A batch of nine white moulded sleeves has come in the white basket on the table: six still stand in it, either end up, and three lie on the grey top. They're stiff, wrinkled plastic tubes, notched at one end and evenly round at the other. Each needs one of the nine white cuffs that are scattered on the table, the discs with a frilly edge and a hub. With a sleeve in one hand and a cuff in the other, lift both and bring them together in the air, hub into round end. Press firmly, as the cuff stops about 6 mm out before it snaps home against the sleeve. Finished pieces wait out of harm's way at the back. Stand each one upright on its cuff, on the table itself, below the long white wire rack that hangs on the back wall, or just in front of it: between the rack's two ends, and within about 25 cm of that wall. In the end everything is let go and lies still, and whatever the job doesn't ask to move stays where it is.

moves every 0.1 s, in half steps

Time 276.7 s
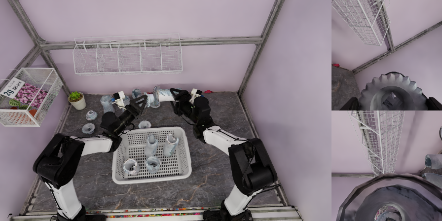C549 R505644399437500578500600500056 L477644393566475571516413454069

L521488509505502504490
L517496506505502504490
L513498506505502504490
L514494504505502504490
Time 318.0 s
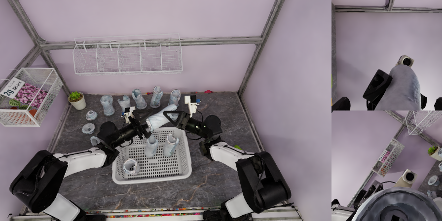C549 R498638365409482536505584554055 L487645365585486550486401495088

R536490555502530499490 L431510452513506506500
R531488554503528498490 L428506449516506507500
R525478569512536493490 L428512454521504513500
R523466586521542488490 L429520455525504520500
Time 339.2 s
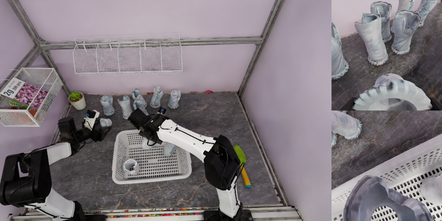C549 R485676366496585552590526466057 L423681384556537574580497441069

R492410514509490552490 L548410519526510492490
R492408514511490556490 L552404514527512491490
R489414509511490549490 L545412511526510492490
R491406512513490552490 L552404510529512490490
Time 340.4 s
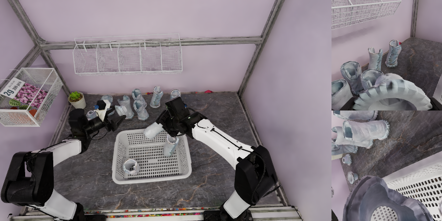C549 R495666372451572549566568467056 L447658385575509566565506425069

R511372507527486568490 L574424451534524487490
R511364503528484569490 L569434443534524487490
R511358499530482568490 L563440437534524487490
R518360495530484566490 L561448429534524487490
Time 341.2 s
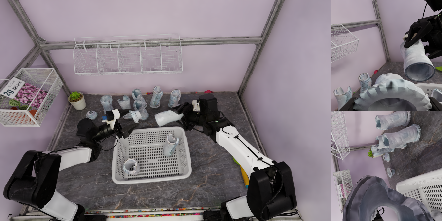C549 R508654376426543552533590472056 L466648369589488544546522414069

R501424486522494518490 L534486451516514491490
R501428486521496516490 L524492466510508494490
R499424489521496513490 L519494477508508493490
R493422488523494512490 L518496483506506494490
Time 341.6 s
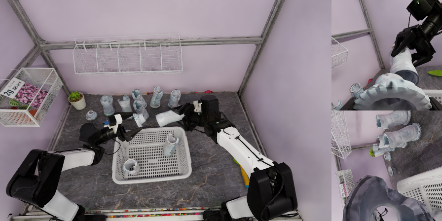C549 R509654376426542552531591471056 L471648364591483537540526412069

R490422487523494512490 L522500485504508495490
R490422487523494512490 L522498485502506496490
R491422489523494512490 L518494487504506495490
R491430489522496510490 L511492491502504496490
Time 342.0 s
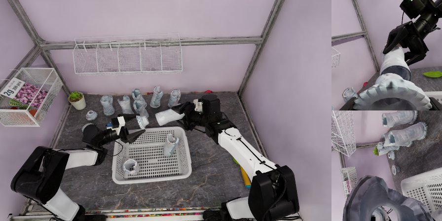C549 R508649375424538553529593476056 L474649361593482532536527411069

R492448493516496507490 L511494499
R495474498509498504490 L511494503501502497490
R498492504 L515496506
R498498504 L510494506
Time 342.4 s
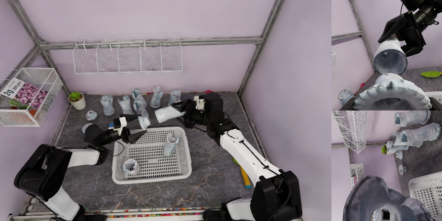C549 R508644374422532554527595482056 L476650361594482530534527410069

L506490503
L502488503
L502486503
L502486503
R499502503 L502488503
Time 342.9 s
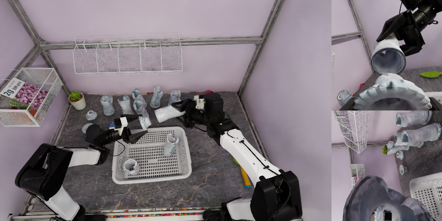C549 R508644374422532554526595482056 L477650361594482529534527410069

R501504502 L500490504
R501506502 L498492505
R501506502 L498494505
R501506502 L498496504
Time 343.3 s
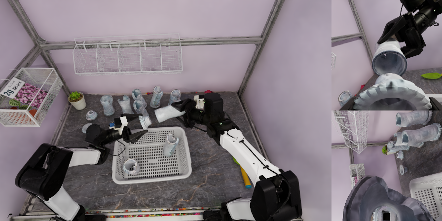C549 R508644375422532554526595482056 L477649362593481530535527410069

R501504502
hold
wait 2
L507496501500502500490
L515494503502506499490
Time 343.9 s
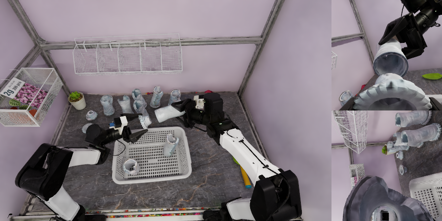C549 R508644375422532554526595482056 L477648362593480530535527410069

L515494503
L517500506
L516508505
L519508505498504501490
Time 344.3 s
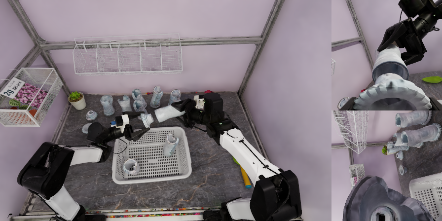C549 R508644375423532555526595482056 L480646362594478528533529410069

L520510507
L515512510
L513510506
L513508506498502501490
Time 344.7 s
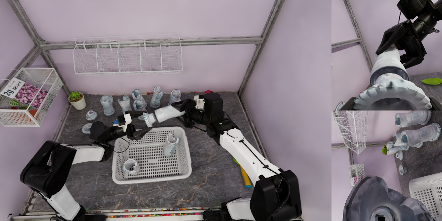C549 R508644375423532554527595481056 L482645363594478527532529410069

L510512506
L506514506
L502514503
L502510503
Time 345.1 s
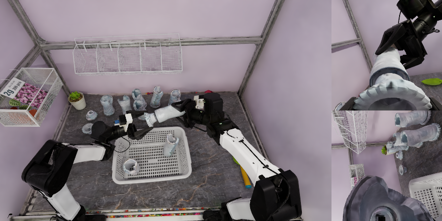C549 R508644375423532554527595481056 L483646363594478526532529410069

L502510503
L502510503
L501510502
L501506502
hold
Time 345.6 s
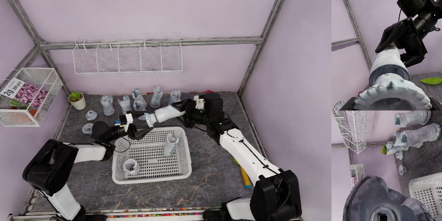C549 R508644375423532554527595481056 L483646363594478526532528410069

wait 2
L503504501
L505506504
L506506503
L506506503
L507502501498498501490
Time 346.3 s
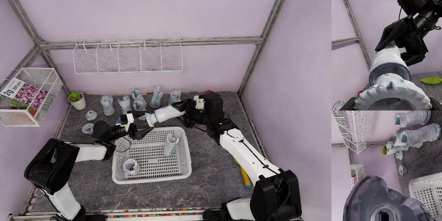C549 R508644375423532554527595481056 L484647364594479526531528409069

L510500501
L512498505
L513494506
L514492508
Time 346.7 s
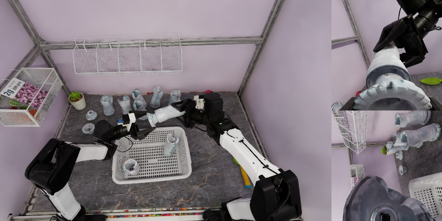C549 R508644375423532554527595481056 L486647364594479526531527409069

L517494509
L521494509500498500490
L525492507501502502490
L526492509503504501490
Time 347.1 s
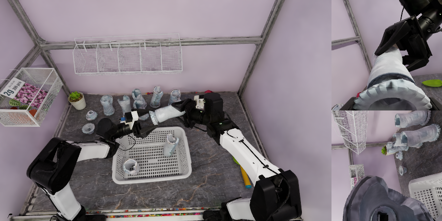C549 R508644375423533555527595482056 L488646366594479527532527409069

L526490509504508500490
R495502496 L524488505506508499490
R493502492 L525482507509508500490
R489502488498494501490 L528476509511508499490
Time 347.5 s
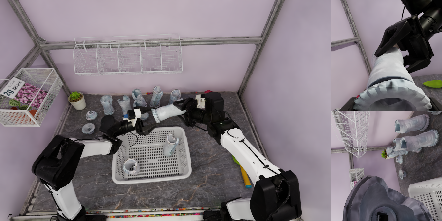C549 R510643377425532558527595482056 L491645369595479524529528409069

R488504486497492502490 L525476504508508498490
R487508485494492501490 L518482499506506499490
R482510480494490501490 L512486493
R482510480494490501490 L512486493
R482510480494490501490 L512486493
R482510480494490501490 L512486493
R482510480494490501490 L512486493
R482510480494490501490 L512486493
R482510480494490501490 L511486491
R482510480494490501490 L511486491
R482510480494490501490 L511486491
R482510480494490501490 L512486493
R482510480494490501490 L512486493
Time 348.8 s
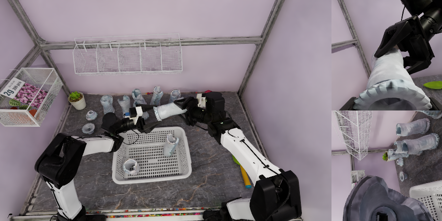C549 R511643378426532559526595482056 L492644370595479522528529409069

R482510480494490501490 L496496481502494499506
R482510480494490501490 L481506471497486499500
R482510480494490501490 L484506468497490499521
R487504485497490502490 L490498471499496498521
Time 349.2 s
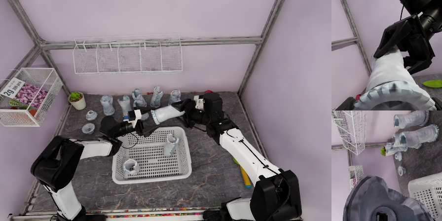C549 R506644374422533553527594481056 L491646367595479525530528409082

R502500499503498501490 L482498480502500499513
R525502520505510497490 L462502482
R529504532510514490490 L435512491494492501500
R528506537514514485490 L415514500490484503500
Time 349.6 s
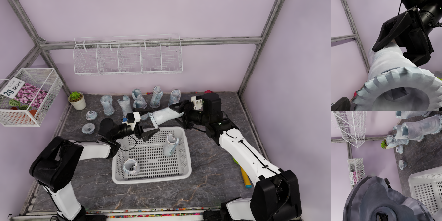C549 R506644373420533550528594482056 L487649366594481527531526409088

R521506534514512485490 L421508503489484501500
R513502555521510477490 L427512514486480503500
R508494576529510470490 L431524528478474506500
R506488575530510472490 L440526527475476505500
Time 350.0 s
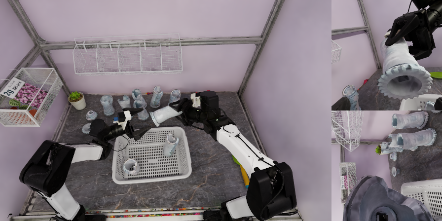C549 R506647379424537554537592489056 L477650369592485537540521411088

R500488581531508466490 L432526534472468507500
R495490585534508462490 L426528535470464508500
R493486573528506468490 L437524527474468508500
R493500568528504464490 L432528530472464507500
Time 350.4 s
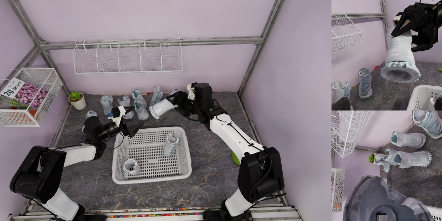C549 R504648390429541558550587500056 L469652375585492551552512415088

R495510565527504459490 L426536532468462509500
R495518572531502453490 L413544533462458510500
R494528570531500450490 L407546530461456508500
R497534564529498447490 L410548523458456508500
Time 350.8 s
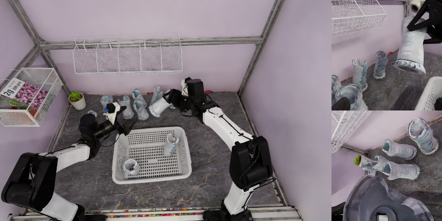C549 R501652399436547561566574512056 L458656381574505567567501426088

R498536561529498447490 L412550520458458508500
R497536559529496447490 L411550518457458506500
R499536558527496446490 L411546518457458506500
R497540555527494446490 L411538518459460505500
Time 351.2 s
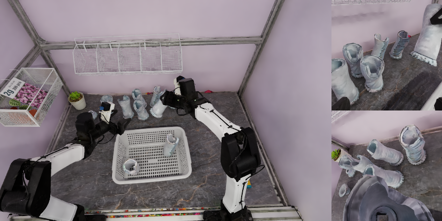C549 R498660406444555562580555524056 L447664384559523577580491441088

R497542552524492445490 L412534515461460504500
R497546548524490445490 L414534507459462505500
R495548549521488444490 L417538499459462505500
R494548550522490446490 L417538496457462506500
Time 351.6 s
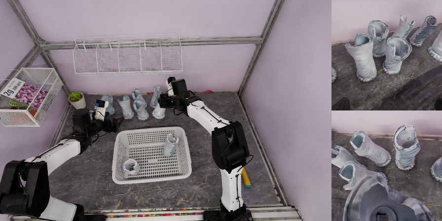C549 R495669412452562562588532536056 L436670387544541580590484459088

R490546552521490447490 L417538492457462506500
R486546549520492454490 L415538493456462504500
R483544551518494462490 L415544493456462504500
R487544546513500474490 L416554490454464503500
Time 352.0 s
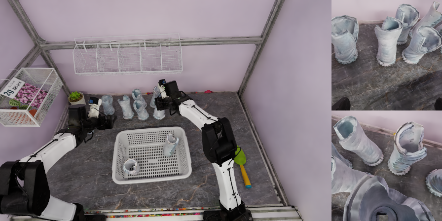C549 R491679418459566563589512545056 L425673389529556578596481478088

R486544545510504485490 L420566488452464504500
R493534536507506492490 L420568481450464505500
R494520531506506494490 L421564478449464508500
R497498527510508497490 L422562475449466508500
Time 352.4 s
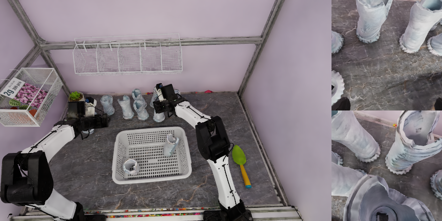C549 R489688421462569561588509546056 L415680389516573567598482497088

R499482526511508499490 L421560471449466508500
R501478522511508499490 L423564465449466508500
R503480521511508499490 L423564461448466509500
R504484519508508498490 L425562462448466509500
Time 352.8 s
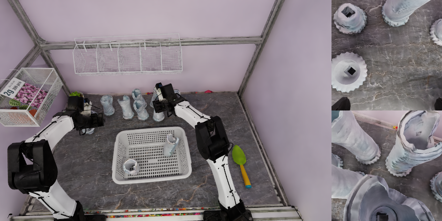C549 R489687421462569562589508546056 L405688388504586551598487514088

R504486519508508498490 L430556462452468509500
R503488517508506498490 L444546463460474507500
R501494511504504500490 L452538463466478505500
R501500506 L457532469471480505500
